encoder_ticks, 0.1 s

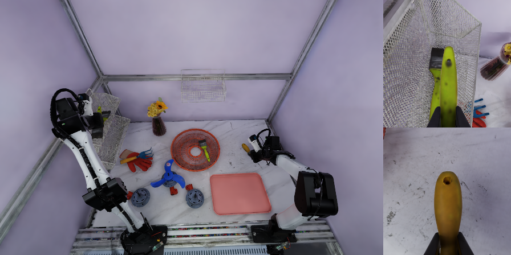R joints -4 93 55 -17 -18 -23, 401 -279 78, 56 27 -78, 42 -91 -1, 20. L joints 35 106 133 -68 20 15, 408 521 380, 78 13 -61, 18 -98 2, 16. Camera -109 88 906, 66 -1 -75, -1 -100 0
1999,3106,2675,1852,1841,1783,20,2447,3252,3560,1277,2272,2215,16

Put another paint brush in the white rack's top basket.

1999,3106,2675,1852,1841,1783,0,2468,3301,3600,1312,2322,2245,0
